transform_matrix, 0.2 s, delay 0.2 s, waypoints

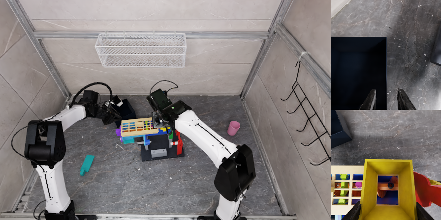R 376 -69 223, 56 7 -83, 13 -99 0, 63. L 495 185 95, 37 -60 -71, -85 -53 0, 30. Camera -115 -77 873, 65 1 -76, 1 -100 0
right matrix: 0.820 0.126 0.558 0.376 0.107 -0.992 0.068 -0.069 0.563 0.004 -0.827 0.223; gripper: 0.063
left matrix: 0.377 -0.847 0.375 0.495 -0.597 -0.532 -0.601 0.185 0.708 0.003 -0.706 0.095; gripper: 0.030

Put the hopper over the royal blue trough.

right matrix: 0.806 0.137 0.576 0.375 0.110 -0.991 0.082 -0.067 0.581 -0.003 -0.814 0.223; gripper: 0.022
left matrix: 0.375 -0.849 0.372 0.495 -0.598 -0.529 -0.603 0.186 0.708 0.004 -0.706 0.095
